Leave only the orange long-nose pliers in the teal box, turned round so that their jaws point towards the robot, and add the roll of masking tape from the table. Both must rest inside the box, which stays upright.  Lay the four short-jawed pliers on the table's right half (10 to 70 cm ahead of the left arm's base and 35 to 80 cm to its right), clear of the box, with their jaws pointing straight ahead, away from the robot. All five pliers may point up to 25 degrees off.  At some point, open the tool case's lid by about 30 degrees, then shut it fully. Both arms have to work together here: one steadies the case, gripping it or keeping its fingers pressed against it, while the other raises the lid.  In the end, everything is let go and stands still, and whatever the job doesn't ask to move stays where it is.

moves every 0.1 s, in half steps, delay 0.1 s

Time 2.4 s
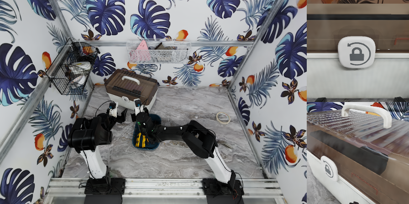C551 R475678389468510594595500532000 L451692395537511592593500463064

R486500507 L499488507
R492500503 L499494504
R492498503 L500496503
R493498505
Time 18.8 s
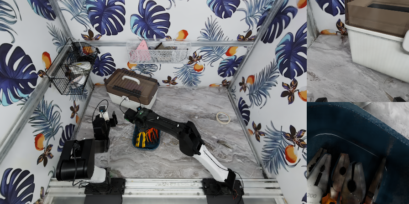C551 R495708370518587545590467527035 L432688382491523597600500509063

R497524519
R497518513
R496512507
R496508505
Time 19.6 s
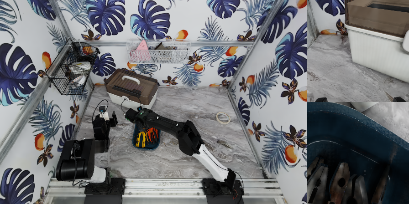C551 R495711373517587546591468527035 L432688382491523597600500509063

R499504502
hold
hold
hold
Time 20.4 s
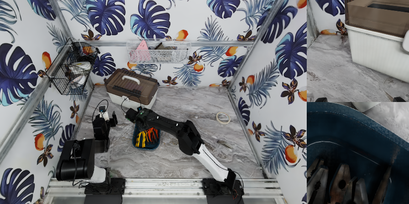C551 R495712373517587545590468528025 L432688382491523597600500509063

R500498500500500500476
R499498502500500500476
R496494502503506505490
R493490505506514508490
R490486505508520512490
R488482508511526515490
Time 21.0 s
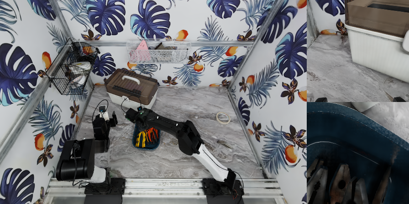C551 R495712373517587545591468527025 L432688382491523597600500509063

R488474508510526519490
R487466510509526523490
R484450510504524532490
R479436509497522543490
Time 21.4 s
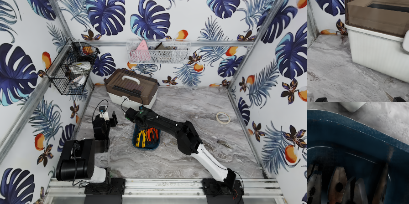C551 R495711373519588544594471517025 L432688382491523597600500509063

R475420508495518549490
R471400506494516553490
R469382502499512550490
R470370501502508547490
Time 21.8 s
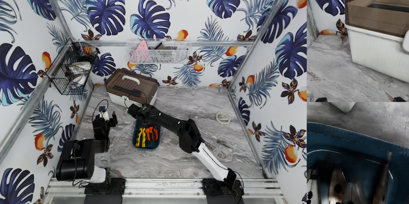C551 R496711374513592538598482510024 L432688382491523597600500509063

R475370502507504541490
R480378504507504535490
R489396506509504526490
R492414506509504521490
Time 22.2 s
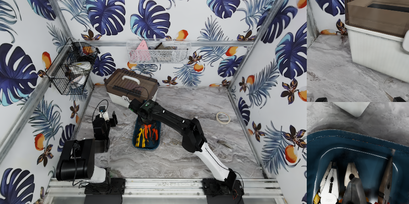C551 R492702374501594534600496508024 L432688382491523597600500509063

R497426503510504516490
R496426502510502516490
R496426505510502516490
R496426505510502516490
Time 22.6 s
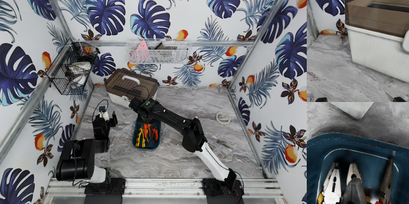C551 R492702374500594534600498508024 L432688382491523597600500509063

R496430505511502515490
R499446504509502511490
R499472504505502507490
R499496504
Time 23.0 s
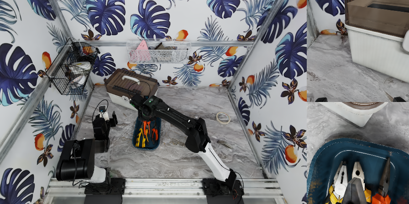C551 R492693374494593537600504507024 L432688382491523597600500509063

R500514503
R499514502
R499514502
R499514502
R499514502
R497514500
R499512502
R499512502
R499510502
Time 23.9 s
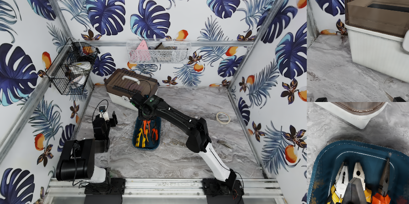C551 R492691374493592538600505507024 L432688383491523597600500509063

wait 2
R499494502
R499494502
R499494502
R500496500
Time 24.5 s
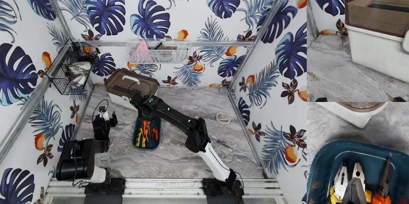C551 R492692375493592538600504507024 L432688383491523597600500509063

hold
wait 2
R514500499
R528502498
R556502496497500503490
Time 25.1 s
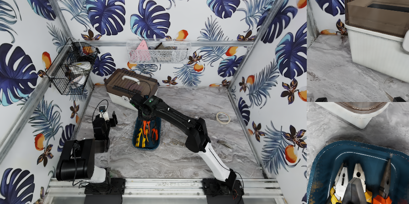C551 R492694375494593537600504507024 L432688383491523597600500509063

R575480496501500508490
R596456499504500517490
R605446504506498524490
R616458503504496522490
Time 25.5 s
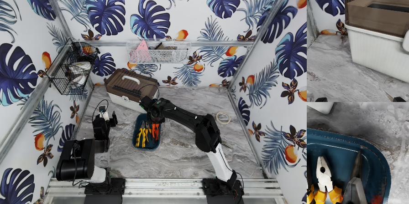C551 R508699373498595532600501503024 L432688383491523597600500509063

R621476501503494521490
R616494497500492518490
R607502492500490518490
R600506491500490518490
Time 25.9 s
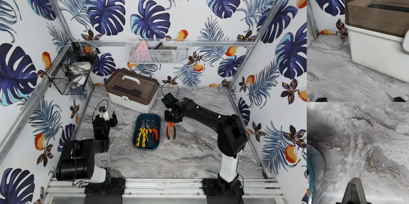C551 R532698373493595531600508499024 L432688383491523597600500509063

R597508491500488518490
R599510493501488517490
R600512491501488517490
R601516490501488517490
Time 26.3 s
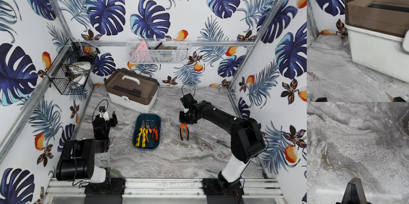C551 R552702373488595528599513496024 L432688383491523597600500509063

R600516488501486517490
R594516489501484517490
R590516488501484517490
R576514486501482517490
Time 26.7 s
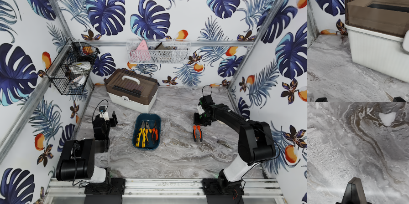C551 R573707372484595526598518493024 L432688383491523597600500509063

R566512485503482515490
R547512485501482514490
R534518485500484513490
R517526483497484513490
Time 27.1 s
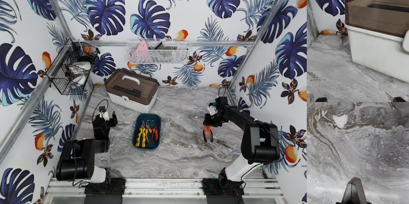C551 R588708372481594527597522493024 L432688383491523597600500509063

R507534482495486512490
R497538482495488512490
R492536482497490510490
R486536483497490510490
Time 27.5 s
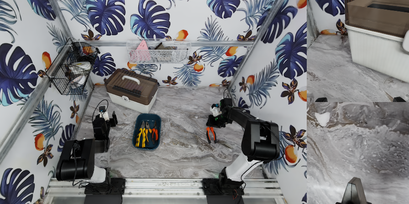C551 R593711372479594526597523496024 L432688383491523597600500509063

R483536486498492511490
R483536486498494511490
R483532486498494509490
R482524487498494509490
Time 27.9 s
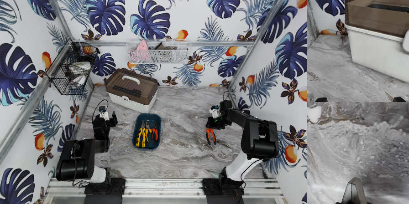C551 R593715371478594525597524497024 L432688383491523597600500509063

R482516487498494509490
R483512486498494509490
R483512483497494510490
R482512482495494509490
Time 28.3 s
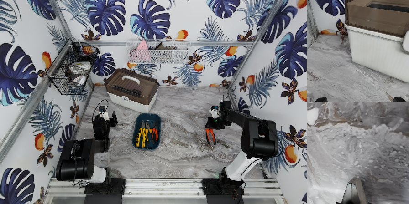C551 R594717372478594526597524497024 L432688383491523597600500509063

R482512482495494509490
R483510483495496509490
R486506488496496507490
R492502493
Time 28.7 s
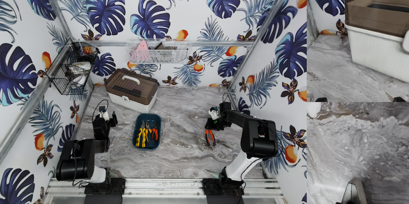C551 R592718371475594525597526498024 L432688383491523597600500509063

R495500496
hold
hold
hold
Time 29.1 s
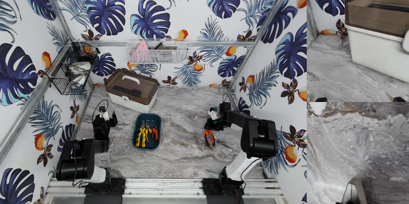C551 R591718370473593524596528500024 L432688383491523597600500509063

hold
hold
hold
hold
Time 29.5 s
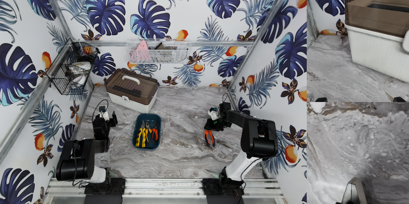C551 R591718370473593524596528499024 L432688383491523597600500509063

hold
R502500501501502498517
R502500501501502498517
R502500501501502498515
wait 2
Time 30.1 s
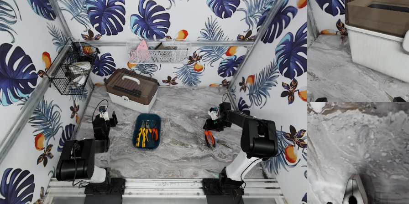C551 R591718370473593524596528499040 L432688383491523597600500509063

hold
R497486500
R492472501
R476448500502502494500
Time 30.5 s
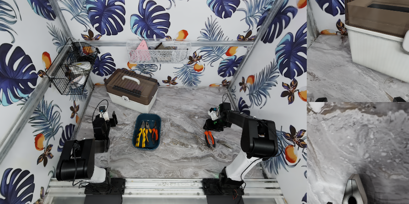C551 R591718370473593524596528499040 L432688383491523597600500509063

R462424501504502493500
R422418504506502490500
R394422504506504490500
R369440498505506488500
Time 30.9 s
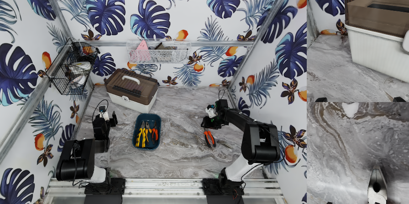C551 R582709370475593526597526501040 L432688383491523597600500509063

R361452496506512487500
R362456500507516485500
R363452506510520485500
R363452512512522486500
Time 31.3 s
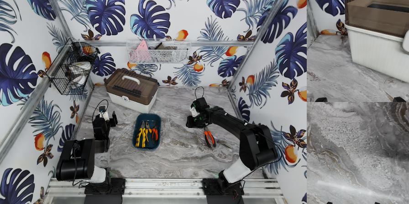C551 R556703367478594527598521506040 L432688383491523597600500509063

R363464512509522487500
R366476506506522484500
R367480504507522482500
R364490504509520481500
